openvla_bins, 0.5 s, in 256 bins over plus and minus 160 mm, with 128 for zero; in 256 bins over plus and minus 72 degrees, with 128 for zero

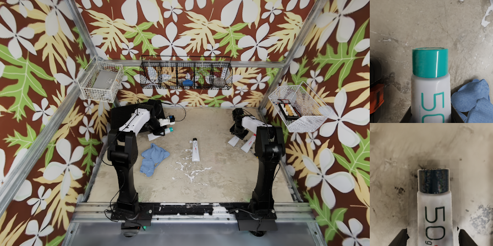R 368 84 1043, 24 41 88, 70 55 -45, 53. L -139 59 940, 31 51 80, 35 72 -60, 35. Camera 886, 1 -63 -78

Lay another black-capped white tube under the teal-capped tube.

128 128 128 128 128 128 132 128 128 128 128 128 128 83
